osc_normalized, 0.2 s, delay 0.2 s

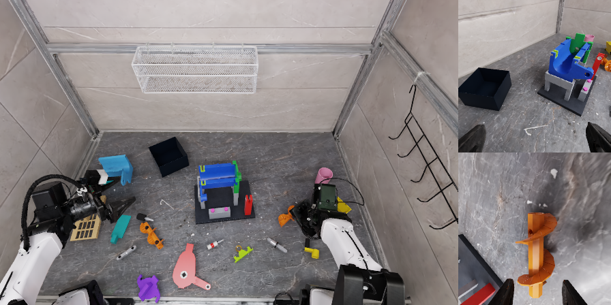R 283 -310 69, 50 15 -85, -66 -57 -49, 45. L 288 247 217, 65 -72 -24, -74 -67 0, 94. Camera -115 -77 873, 65 1 -76, 1 -100 0

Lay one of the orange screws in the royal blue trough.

[0.001, 0.002, -0.003, 0.002, 0.003, 0.001, 0.07, 0.000, 0.000, 0.000, 0.000, 0.000, 0.000, -1.00]
